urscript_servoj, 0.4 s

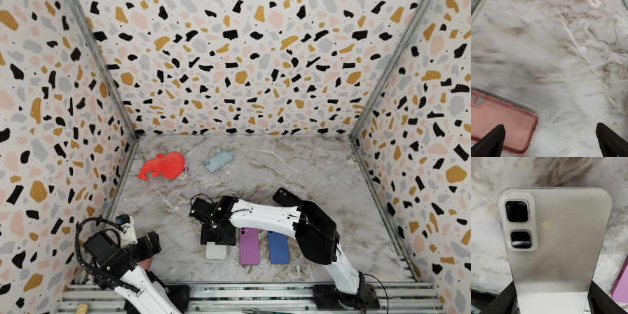R joints 67 126 101 -57 -4 67, 168 120 57, 0 16 -99, 1 -99 -16, 71. L joints 52 27 29 -64 29 23, 145 358 117, 63 2 -78, 30 -93 22, 93. Camera -136 61 893, 64 -1 -77, -1 -100 1
servoj([1.1687, 2.1914, 1.7664, -0.9994, -0.0721, 1.1614]) # right
rq_move(62) # right
servoj([0.9001, 0.4629, 0.4981, -1.1166, 0.4983, 0.3956]) # left
rq_move(3) # left

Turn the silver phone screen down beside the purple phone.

servoj([1.1912, 2.3111, 1.8704, -1.1334, -0.0064, 1.1909]) # right
rq_move(81) # right
servoj([0.8151, 0.5222, 0.4765, -0.9887, 0.1730, -0.0332]) # left
rq_move(0) # left
